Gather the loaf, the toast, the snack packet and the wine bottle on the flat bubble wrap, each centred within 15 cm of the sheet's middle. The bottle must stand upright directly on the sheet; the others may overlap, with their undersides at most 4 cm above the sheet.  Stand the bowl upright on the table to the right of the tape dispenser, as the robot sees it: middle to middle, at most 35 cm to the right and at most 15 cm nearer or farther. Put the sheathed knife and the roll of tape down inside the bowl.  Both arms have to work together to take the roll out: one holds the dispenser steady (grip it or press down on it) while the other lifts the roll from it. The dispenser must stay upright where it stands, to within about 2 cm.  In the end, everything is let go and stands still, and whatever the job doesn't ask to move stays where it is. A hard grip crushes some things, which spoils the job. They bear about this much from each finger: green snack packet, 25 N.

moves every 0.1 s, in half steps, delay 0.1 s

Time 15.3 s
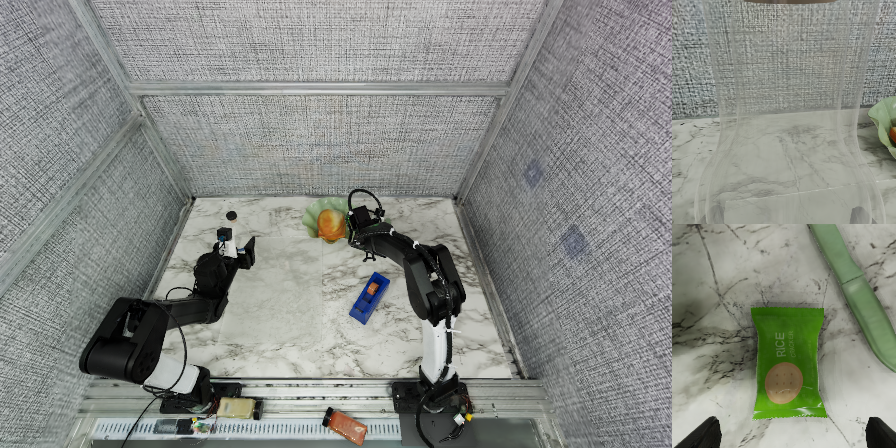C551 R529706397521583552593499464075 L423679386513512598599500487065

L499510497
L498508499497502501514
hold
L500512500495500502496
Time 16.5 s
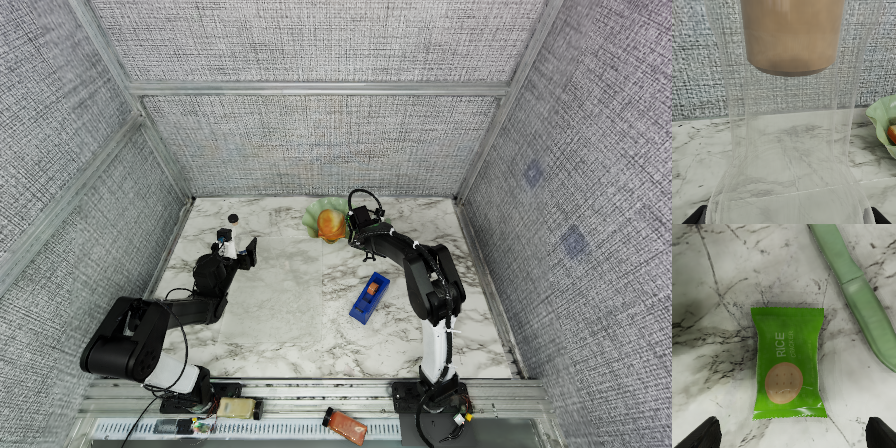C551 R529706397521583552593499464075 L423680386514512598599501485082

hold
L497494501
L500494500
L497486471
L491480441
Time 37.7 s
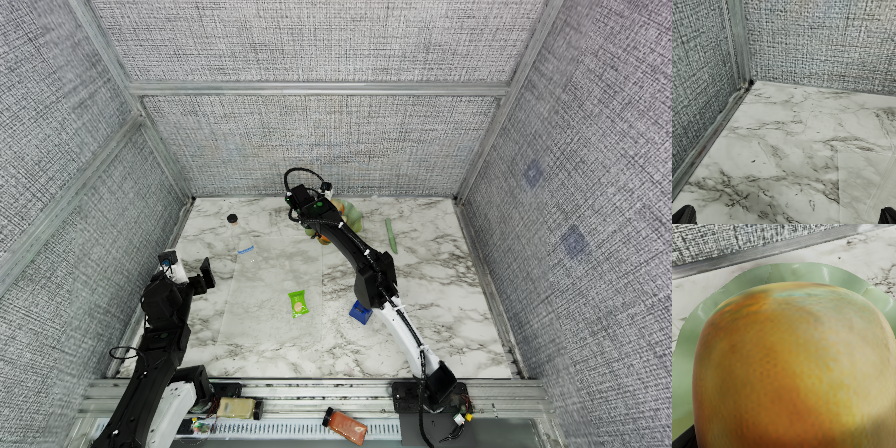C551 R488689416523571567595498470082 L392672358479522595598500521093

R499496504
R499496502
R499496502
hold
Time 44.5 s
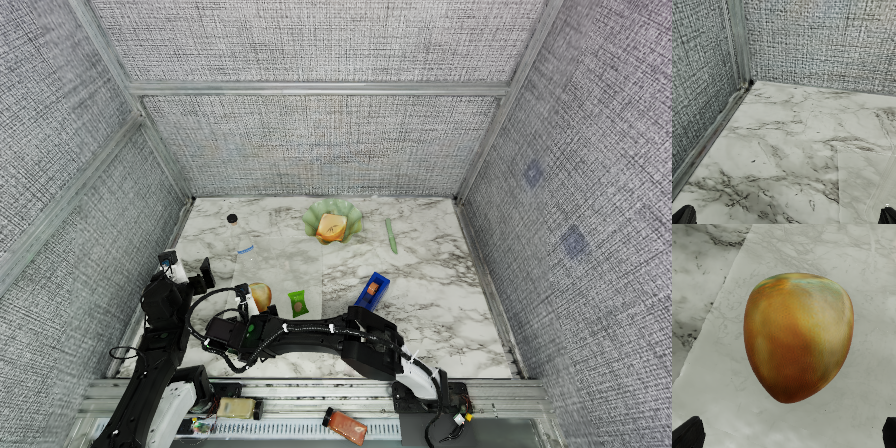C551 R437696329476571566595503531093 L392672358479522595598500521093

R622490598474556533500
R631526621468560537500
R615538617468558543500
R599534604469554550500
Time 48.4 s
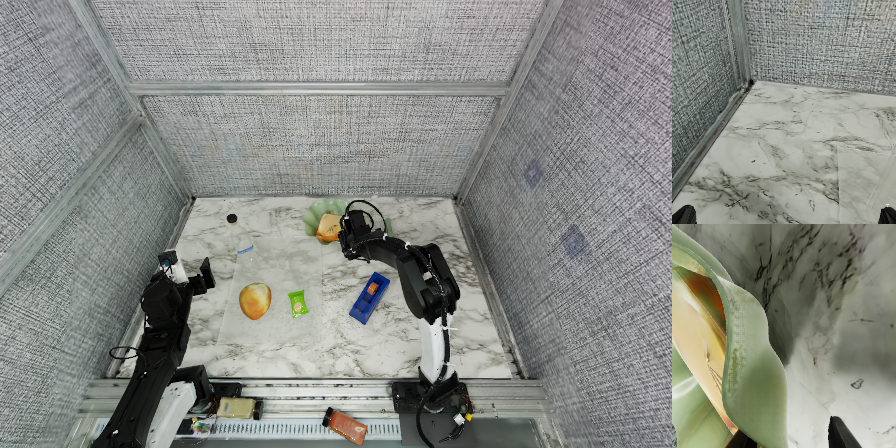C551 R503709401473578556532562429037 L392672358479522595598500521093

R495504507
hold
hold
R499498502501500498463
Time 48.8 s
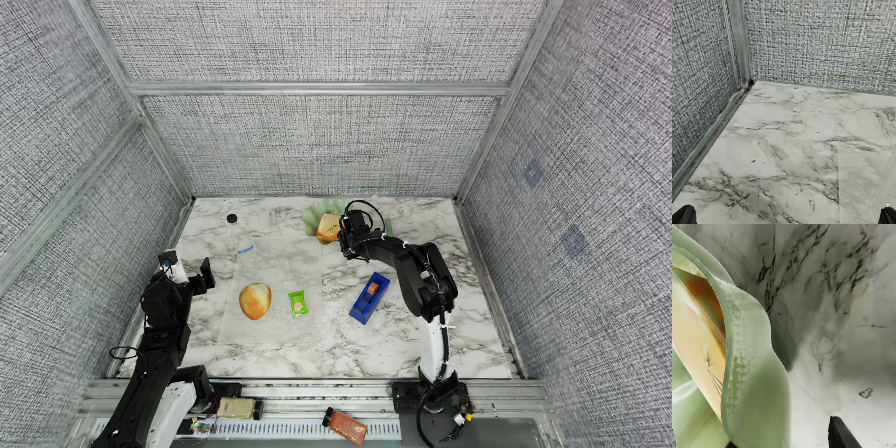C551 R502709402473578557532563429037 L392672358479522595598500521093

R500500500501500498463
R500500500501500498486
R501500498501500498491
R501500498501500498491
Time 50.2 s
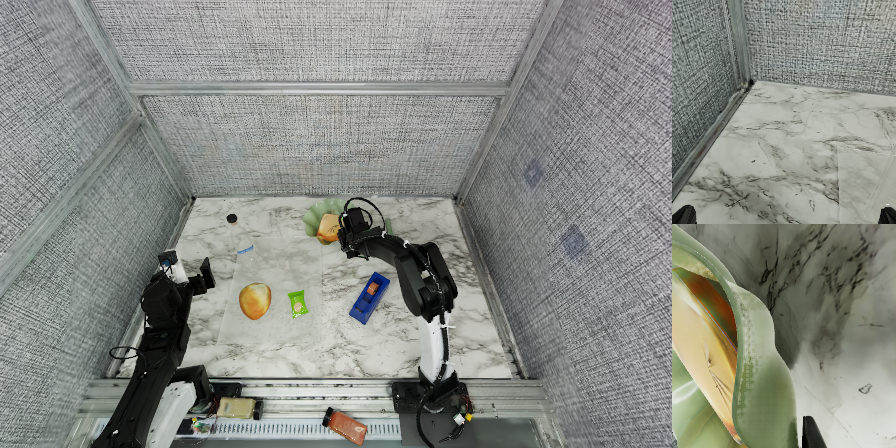C551 R503708402475580555533560427010 L392672358479522595598500521093

R497428503507500505491
R496440505509500506491
R495448507509500506491
R495450507509500506491
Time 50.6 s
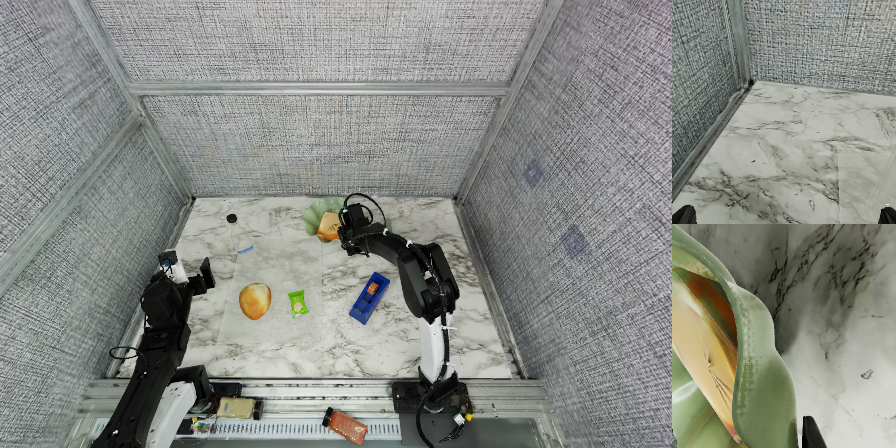C551 R503705402476581554534559426010 L392672358479522595598500521093

R494448509510500506491
R492450510510500506491
R494460509509500506491
R495478507505500504491
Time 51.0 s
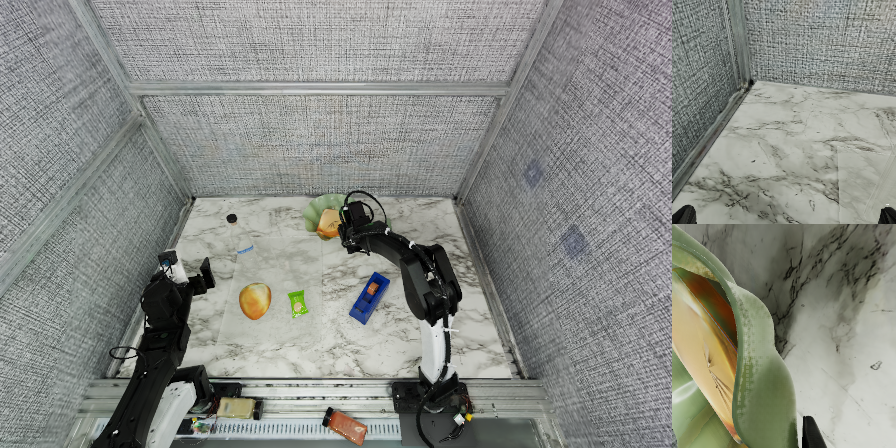C551 R503700402475579556533561428010 L392672358479522595598500521093

hold
R498510499
R499510497
R499510497
R499510497
R499510497
R499510497
R499510497
R500510500
R501510498
R501510498
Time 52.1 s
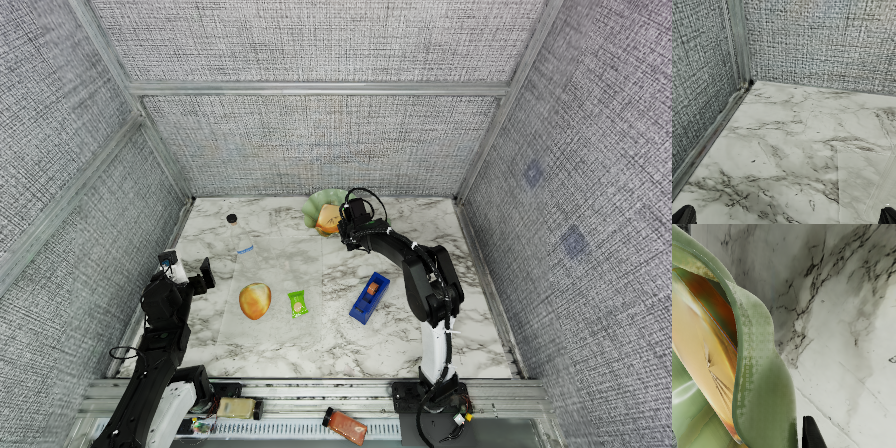C551 R502697403474577558532563429010 L392672358479522595598500521093

R499510497
R501510498
R501508498
R501508498
R501508498
R500506500
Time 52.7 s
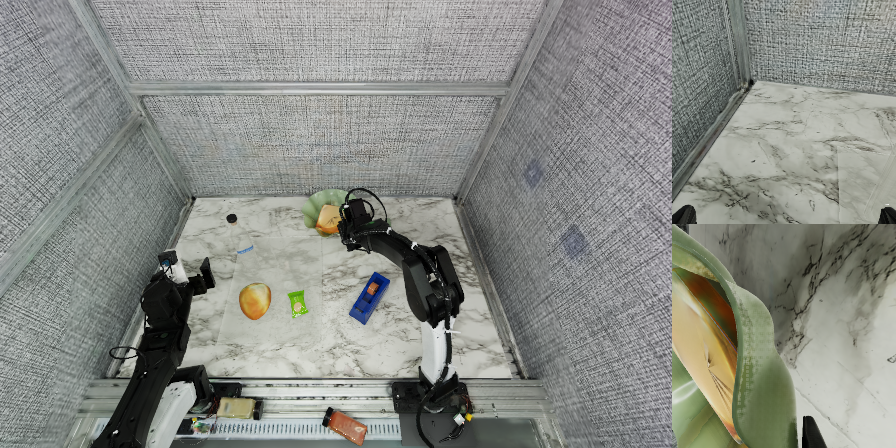C551 R502697403474577557532563429010 L392672358479522595598500521093

R500504500
R500504500
hold
hold
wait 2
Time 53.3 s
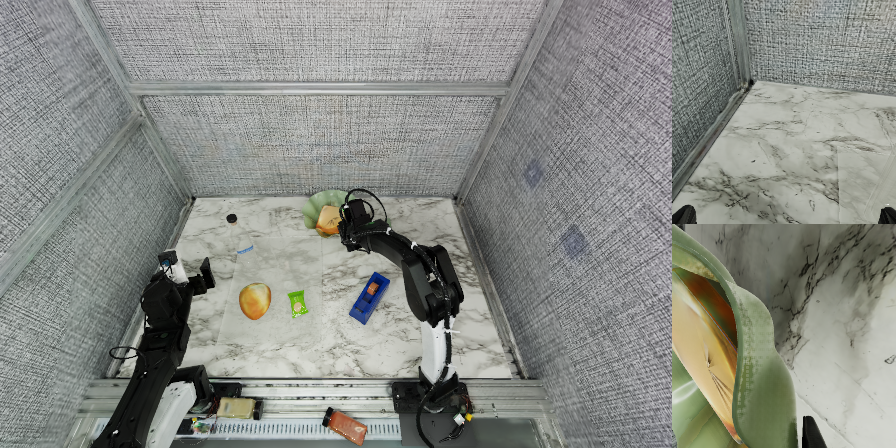C551 R503698403474578557532563429010 L392672358479522595598500521093

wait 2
R504496501500486496491
R506492502501474492491
R506486500502456484491
R509478504504444478491
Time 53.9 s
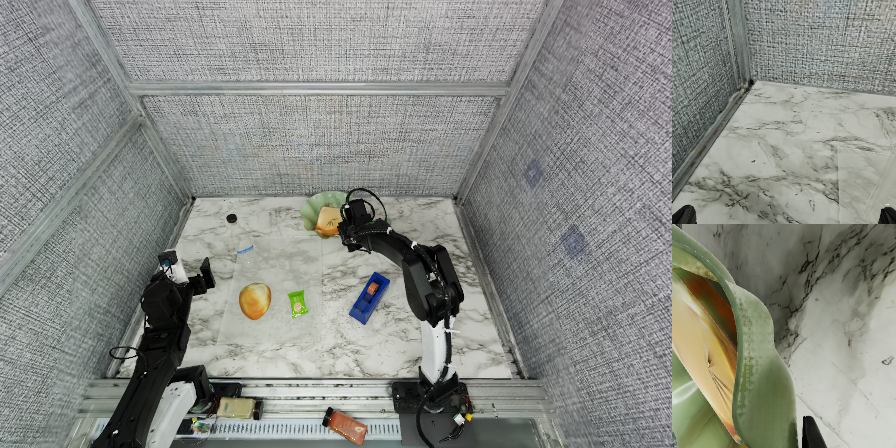C551 R503699402472579555537562431010 L392672358479522595598500521093

R506470502506436474491
R503470499507430471491
R498474493509430467491
R498478488510428465491
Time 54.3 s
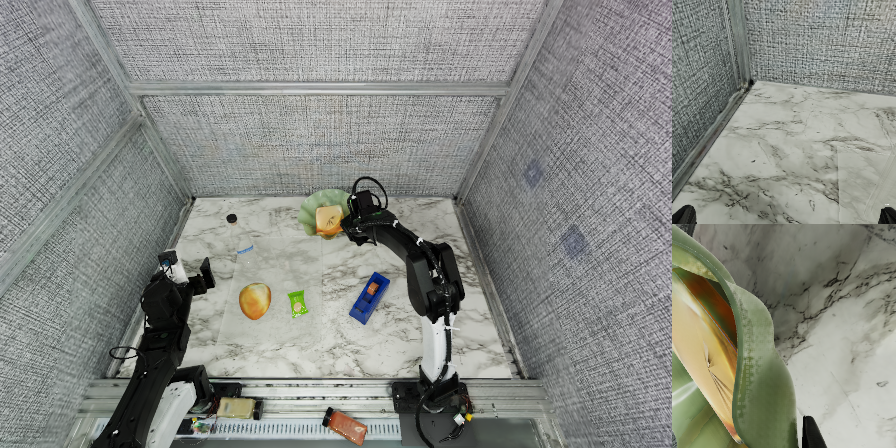C551 R505695405467580550561558446010 L392672358479522595598500521093

R497480486513430462491
R497480486515432461491
R494478487520436461491
R491476490522438461491
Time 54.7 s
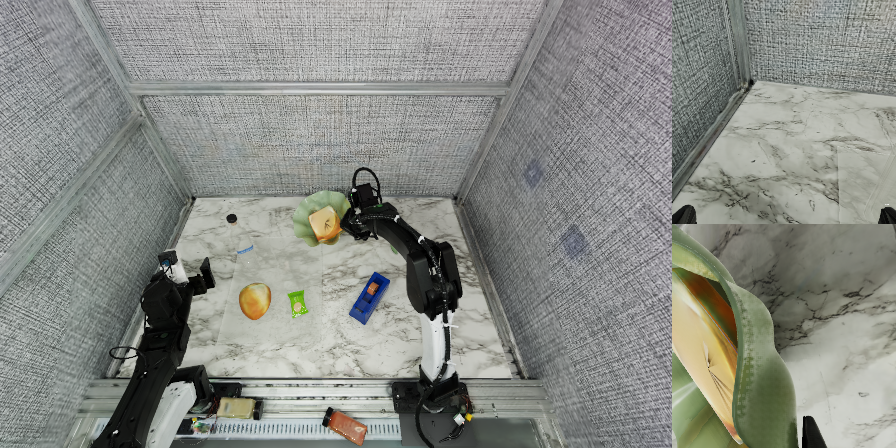C551 R505692404466583545583549473010 L392672358479522595598500521093

R490474487527446459491
R484470485532454457491
R475466475537468456491
R472456467542480459491
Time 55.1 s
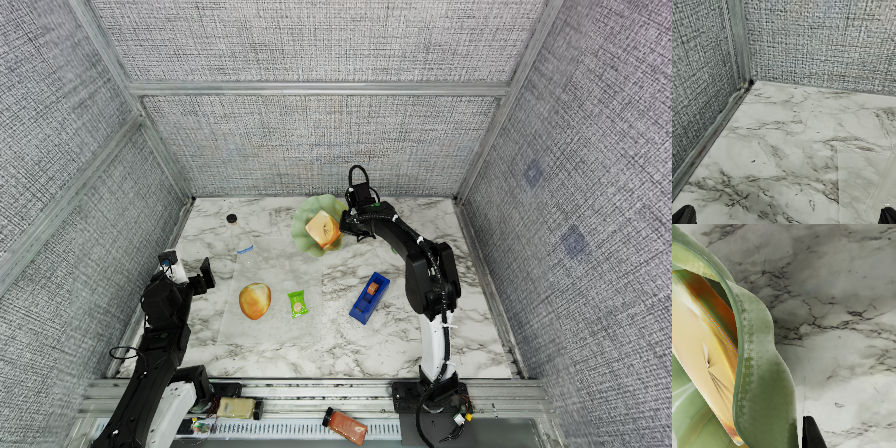C551 R504692403472584546595533499010 L392672358479522595598500521093

R474434468550488462491
R477416478555494466491
R481418482551500469491
R486424486548502472491
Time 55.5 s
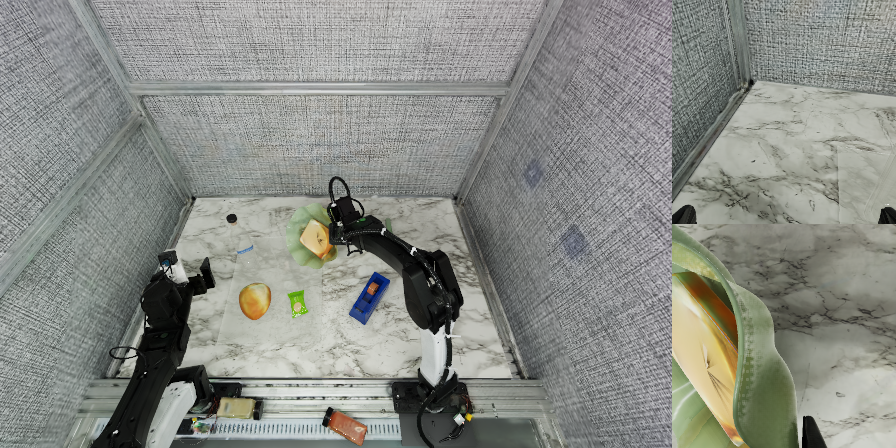C551 R498691396483580558598512513010 L392672358479522595598500521093

R491428490544504476491
R494430489540504481491
R496434488535506482491
R495436485535506482491
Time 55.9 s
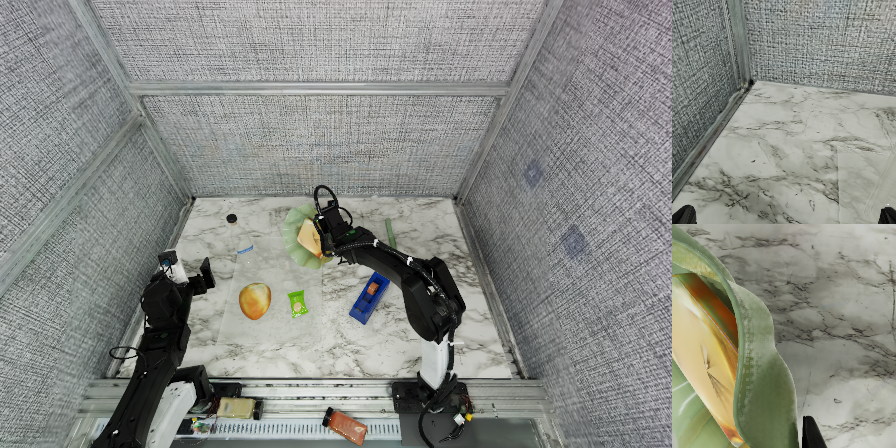C551 R494686393490571570599498516010 L392672358479522595598500521093

R494438483533506481491
R495440479533506481491
R495442479531506482491
R497444480531506482491
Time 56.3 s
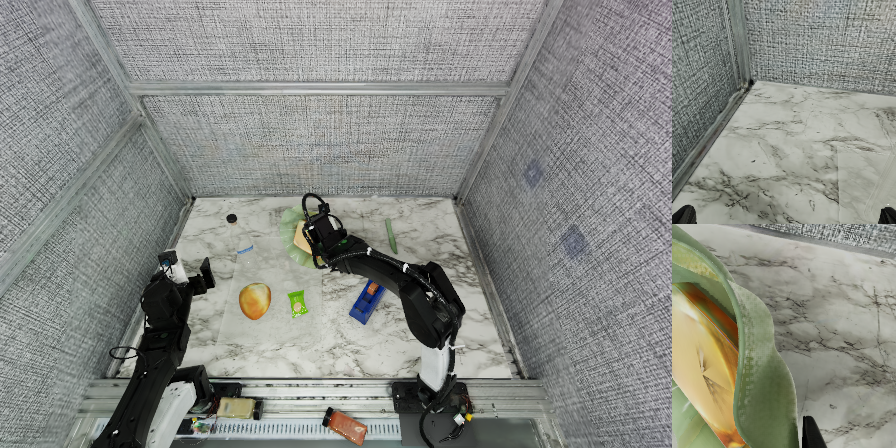C551 R491683390496562578598487515010 L392672358479522595598500521093

R497446480530506484491
R498448478530506484491
R499448476528506483491
R499448476528506483491
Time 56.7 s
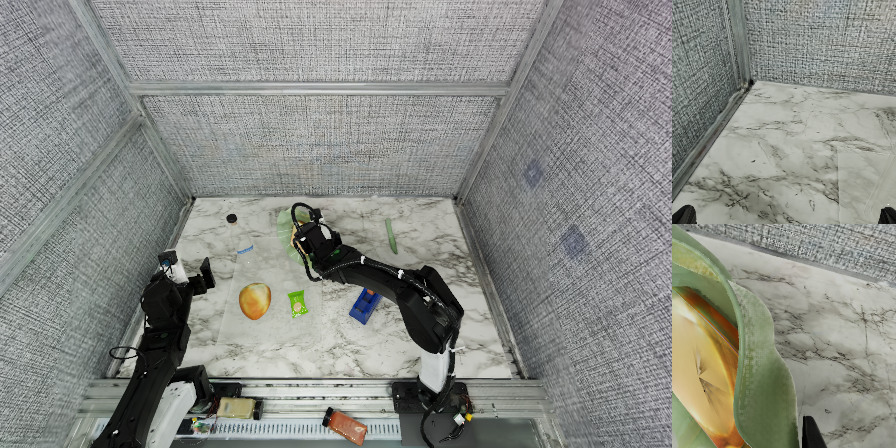C551 R487680386500553585596478514010 L392672358479522595598500521093

R504454484522506489491
R512458492517506494491
R517460496512506496491
R517462496511506500491
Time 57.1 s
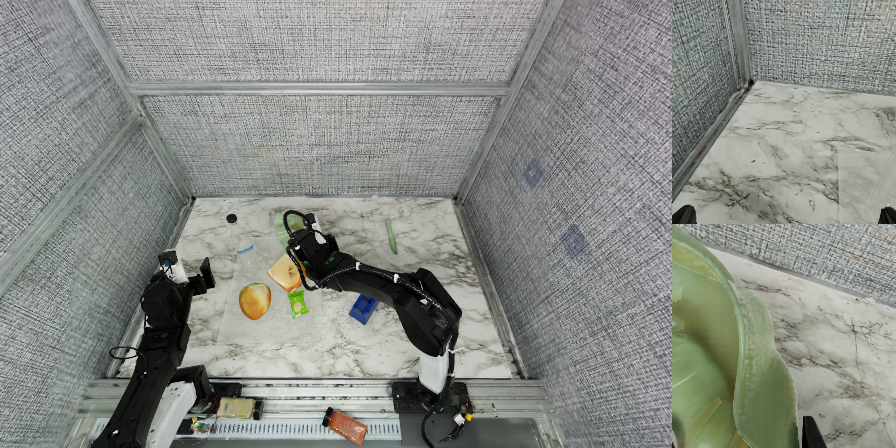C551 R486679385503547588595471512010 L392672358479522595598500521093

R524462505512506498491
R530462516514504497491
R536464527514504497491
R539466537512504498491
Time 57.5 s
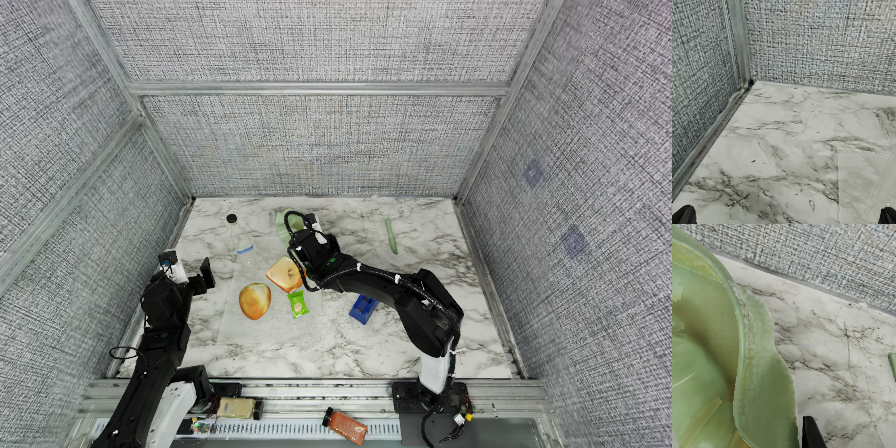C551 R487678385504545589594468512010 L392672358479522595598500521093

R543468543511504500491
R539468541510500502491
R531474540507498503491
R528476539506496502491
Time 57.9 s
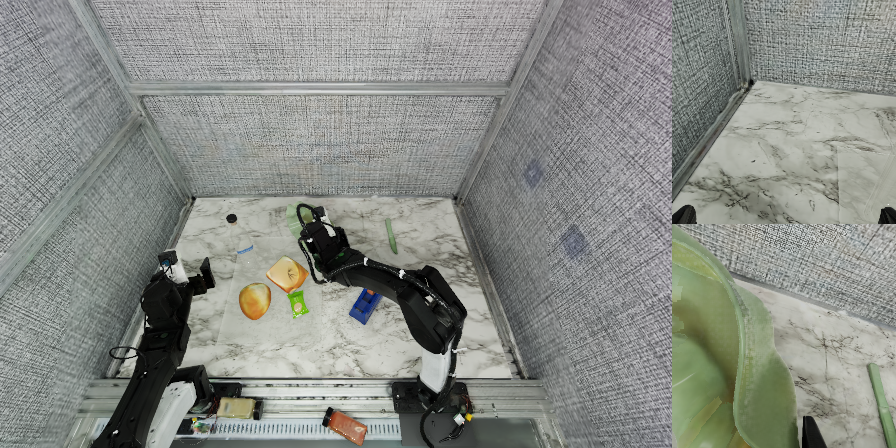C551 R495677392508542590593465507010 L392672358479522595598500521093

R525476540505496504491
R525476540504494506491
R527472545503494508491
R528468550502494507491
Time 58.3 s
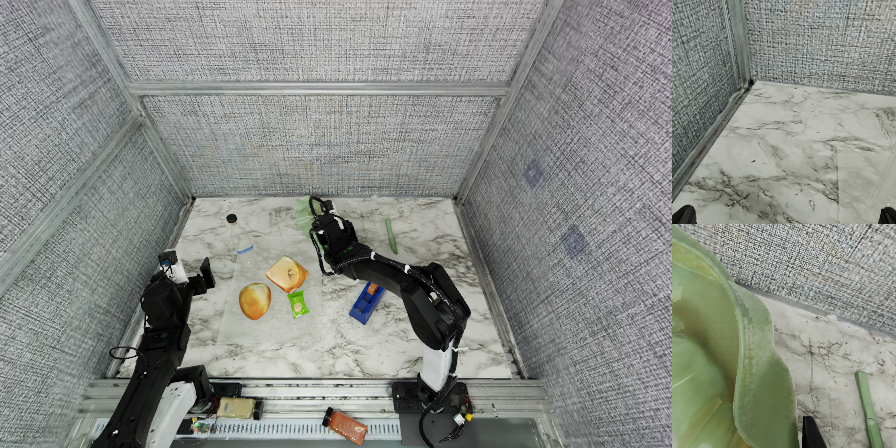C551 R501676398509542590593465507010 L392672358479522595598500521093

R521460549501494509491
R516454547500494511491
R503470531499494508491
R494490515497494503491
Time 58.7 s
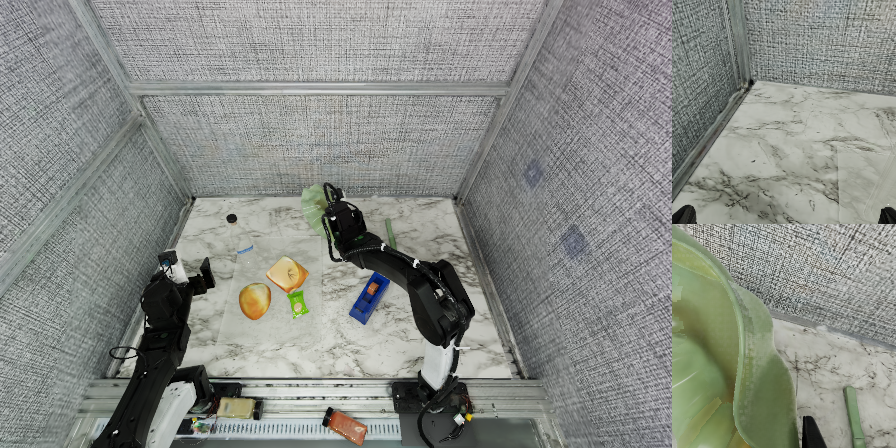C551 R507671405508541591595468506010 L392672358479522595598500521093

R490504504496494500491
R488504504496494500491
R490502504
R490500504
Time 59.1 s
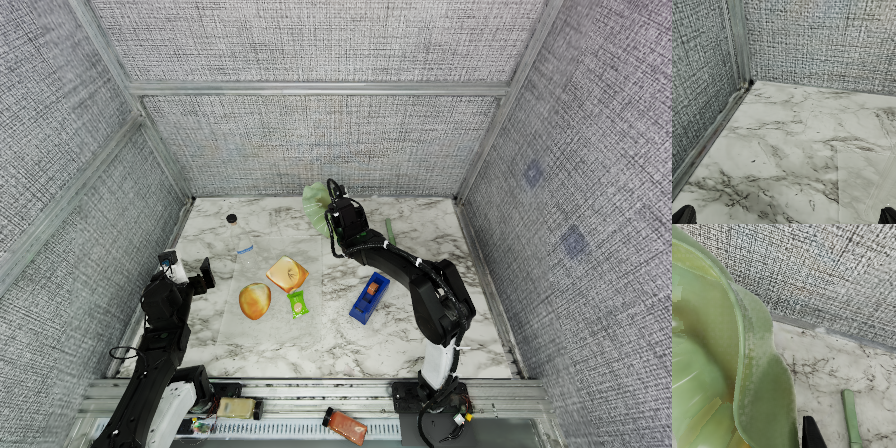C551 R508670406507542590595469507010 L392672358479522595598500521093

R491498505
R494496504
R497498503
hold
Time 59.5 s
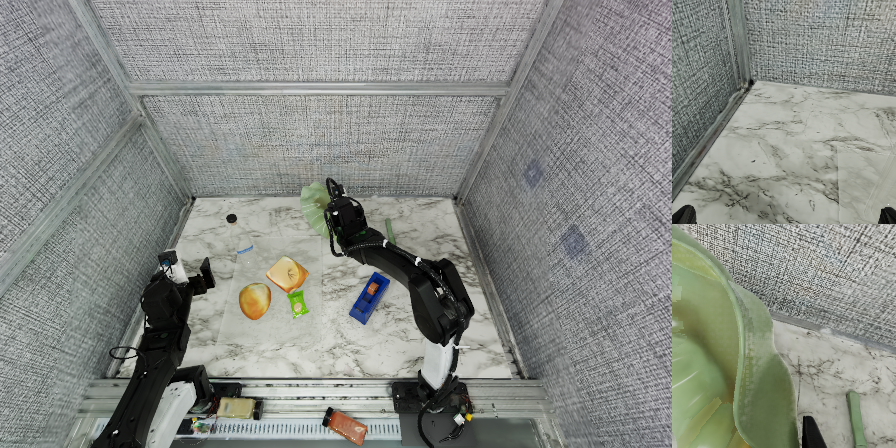C551 R506670406505543590595469509010 L392672358479522595598500521093

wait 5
R519506490495510513491
R539516479487520523491
R562528462477534541491
R583534449471544551491
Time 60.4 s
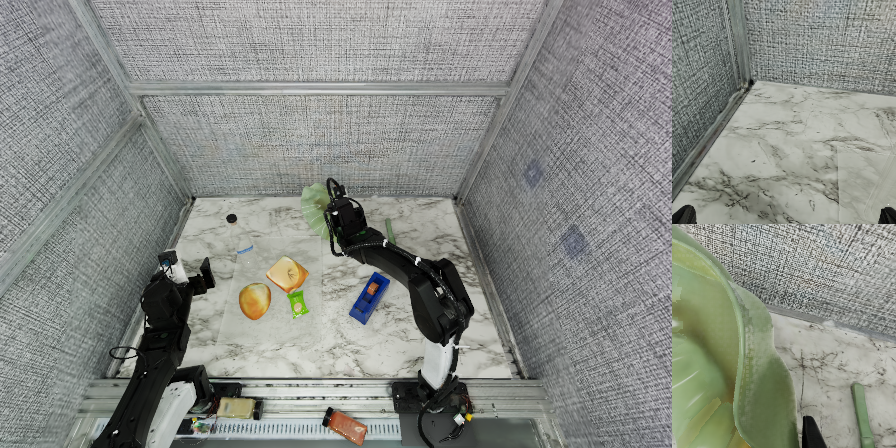C551 R508673405507547588596474506010 L392672358479522595598500521093

R598532438467552560491
R602532428466554564491
R597540422465556568491
R593550418463554567491
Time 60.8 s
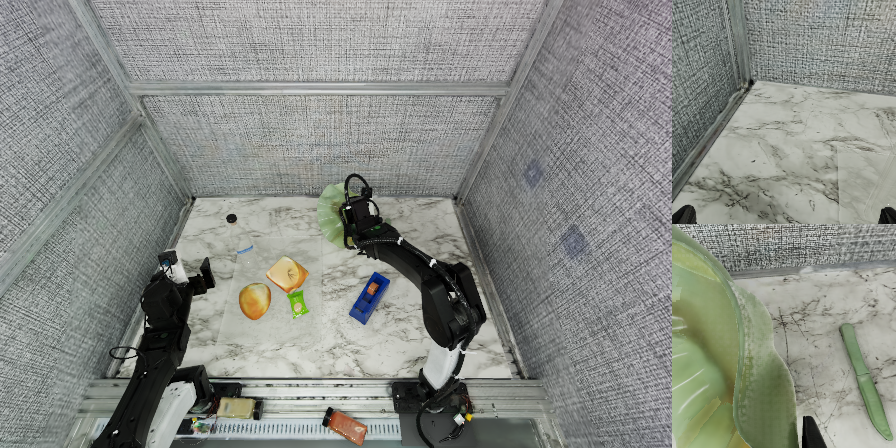C551 R522677400512562578599500484010 L392672358479522595598500521093

R588556414465556568491
R585556411466556568491
R579554409475558570491
R576550407482560568491
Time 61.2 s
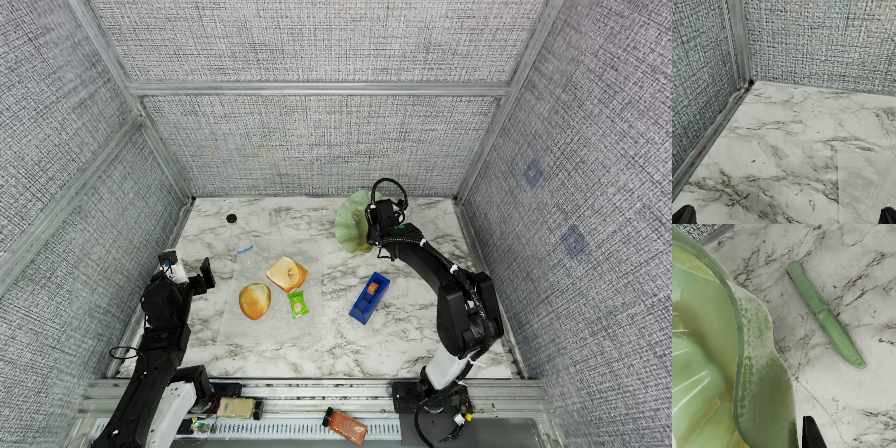C551 R537684391511577563585526455010 L392672358479522595598500521093

R569546407491562567491
R565542412498564566491
R566538414505566562491
R568534420511568560491
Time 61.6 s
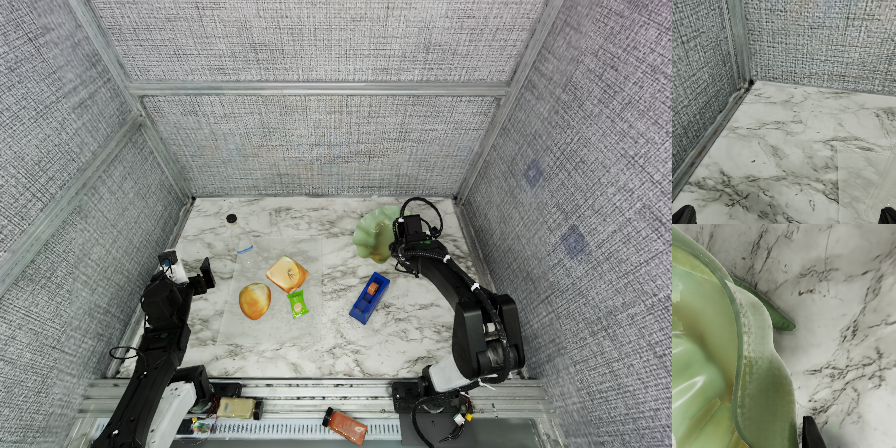C551 R551693377506583555555544428010 L392672358479522595598500521093

R574528422514570553491
R578526423516568547491
R581522427516566536491
R583524426517562528491
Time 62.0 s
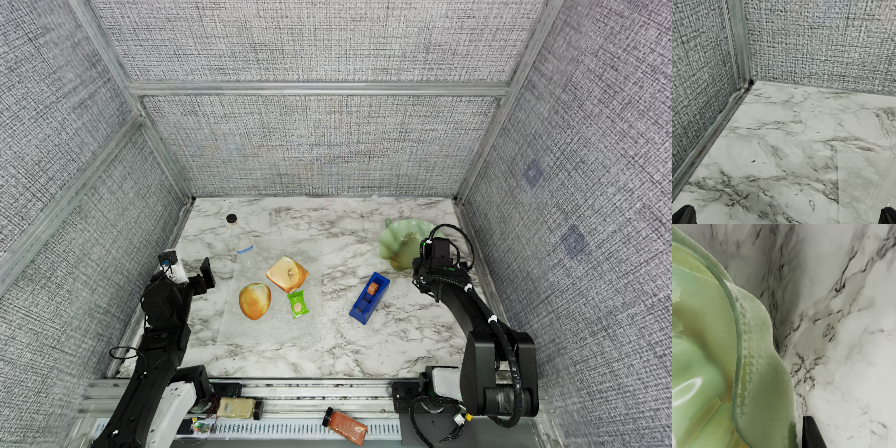C551 R565698364507582557513556418010 L392672358479522595598500521093

R579528430515556521491
R579534432513552516491
R551542453508534512491
R523548475508518507491
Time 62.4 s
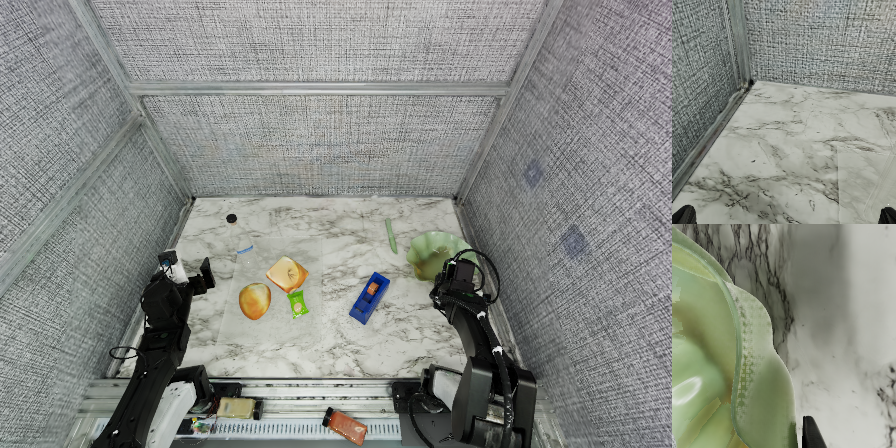C551 R580703353517580558481560423010 L392672358479522595598500521093

R502544490507506505491
R494540498
R496524499
R498514499
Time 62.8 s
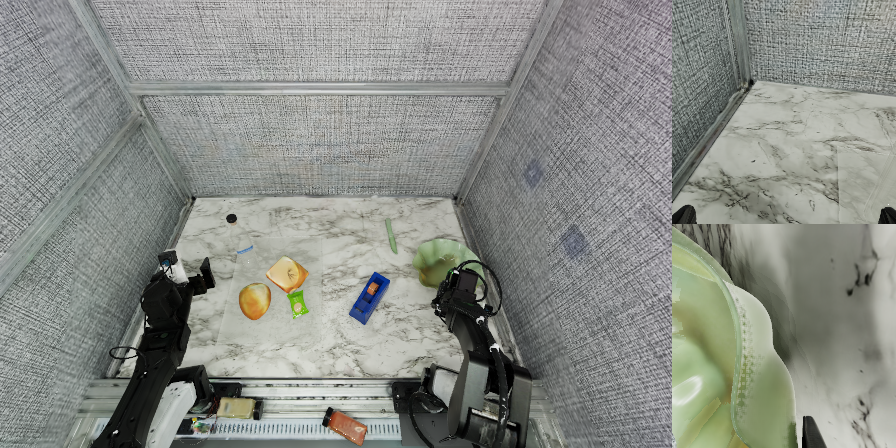C551 R582708351518579558475561425010 L392672358479522595598500521093

R498508495503500499507
R497512490
R496514488
R497516486
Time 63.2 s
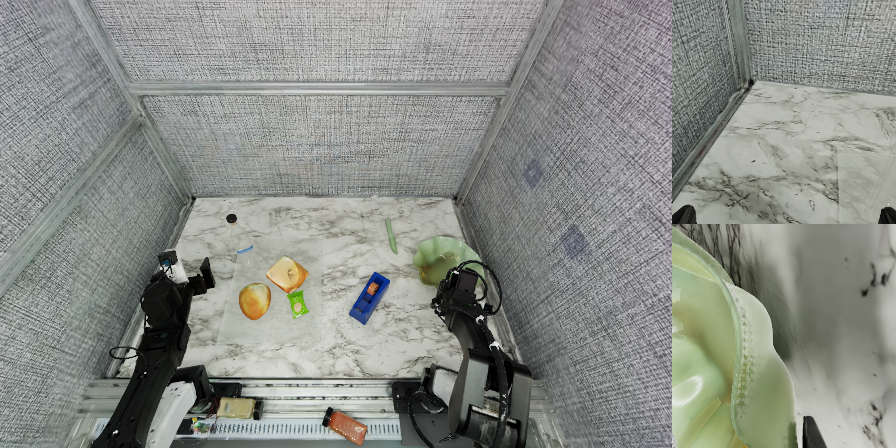C551 R582708352519578560475563426010 L392672358479522595598500521093

R496512488
R497506492498500499514
R497506492
R498506493497500501496
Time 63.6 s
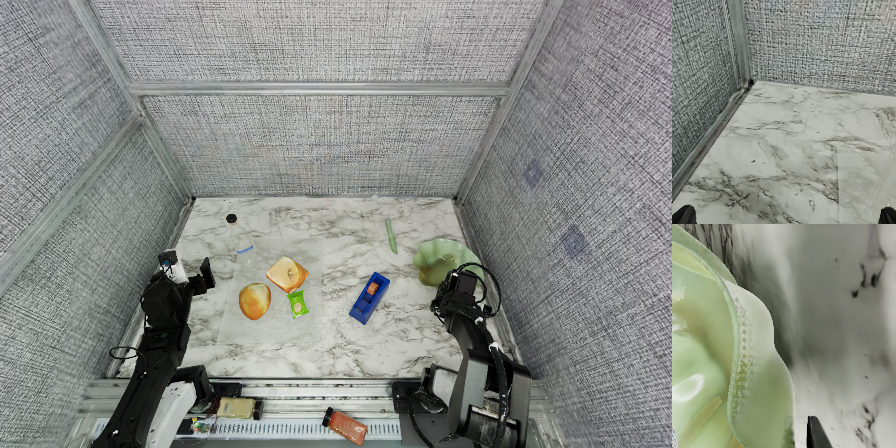C551 R582709352519577561475563427018 L392672358479522595598500521093

R498506493496500500489
R498506493497500501494
R498504495
R498506495
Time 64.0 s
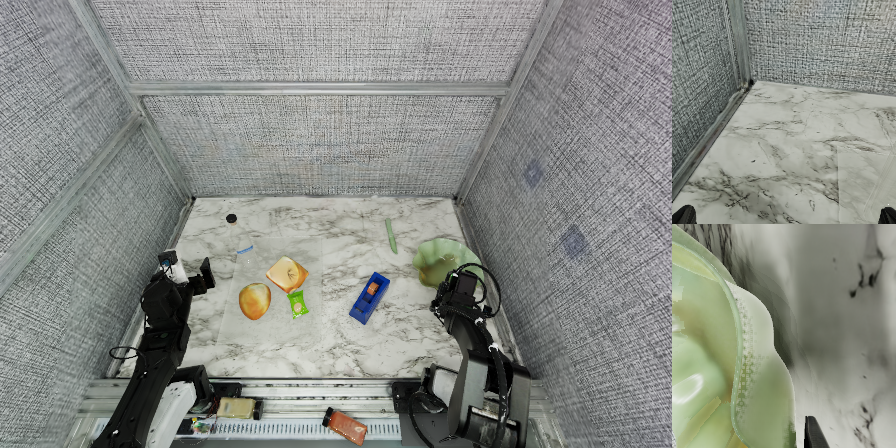C551 R582709351519577561475563427012 L392672358479522595598500521093

R498506495
R498506495496500500528
R498506495496500500528
R499504497497500501514
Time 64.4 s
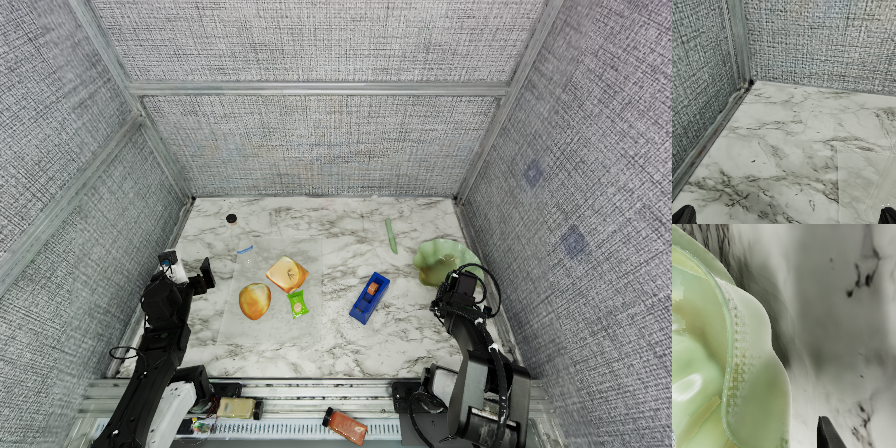C551 R582709351519578560475563426032 L392672358479522595598500521093

hold
hold
hold
hold
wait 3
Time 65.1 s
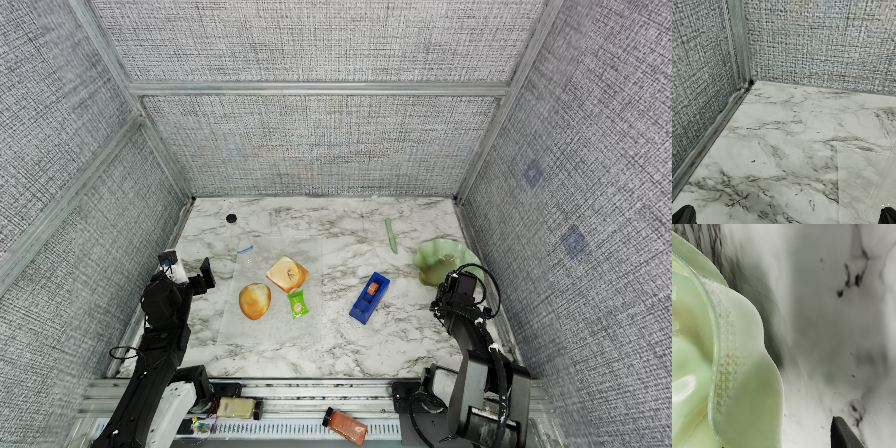C551 R581710350518579559475562426039 L392672358479522595598500521093

hold
R501496503
hold
R501496503
hold
R501496503
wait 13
R495474485
R490452470
R486424460
R484418453493498502500
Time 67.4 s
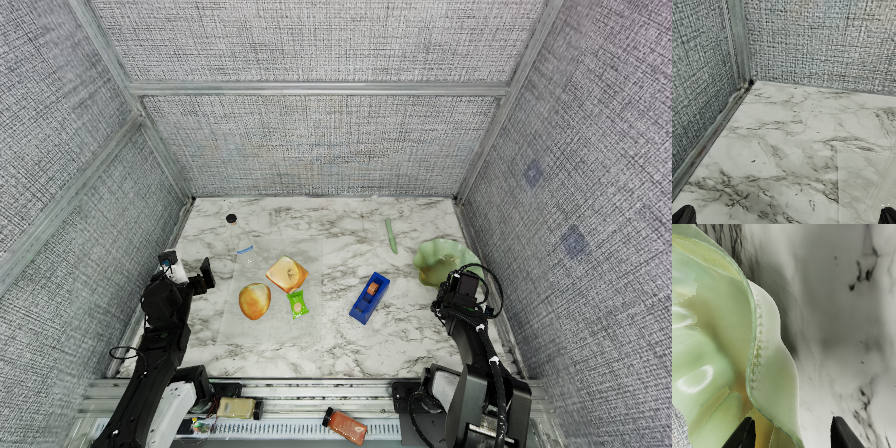C551 R581703350520576563476566429039 L392672358479522595598500521093

R474424479481484494500
R464432505470468488500
R452466545465448475500
R450498571460436465500
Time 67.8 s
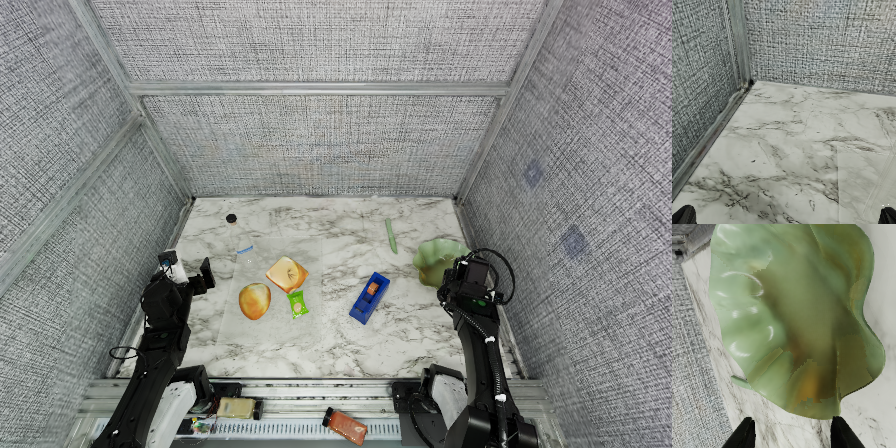C551 R578684352517573566485568428039 L392672358479522595598500521093

R450524583459428458500
R452522593464424456500
R456506601474420453500
R457504603475416454500
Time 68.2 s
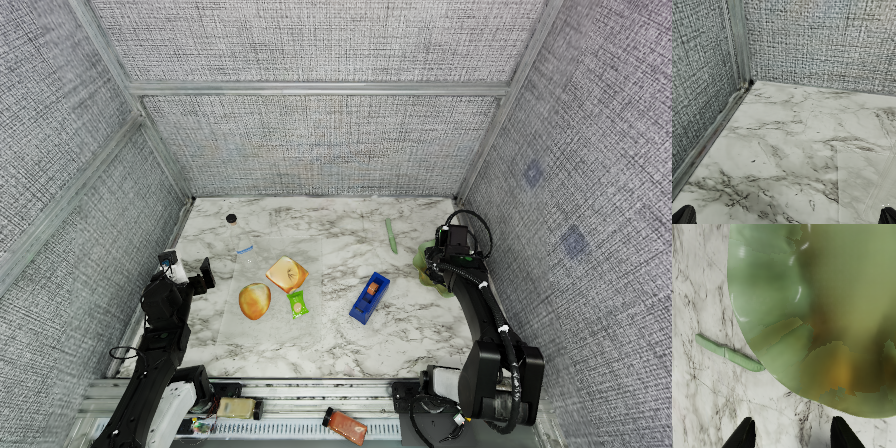C551 R569685369508582556524553419039 L392672358479522595598500521093

R456514601475414454500
R455524598474414453500
R452538595475412456500
R450548592475410456500
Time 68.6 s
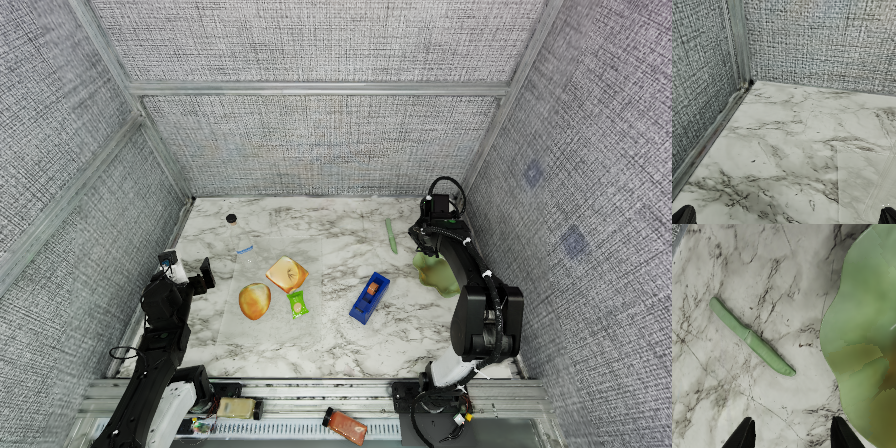C551 R562683389504585553565538434039 L392672358479522595598500521093

R449566591474410457500
R447578591474408457500
R447592584474410462500
R450598577474412464500
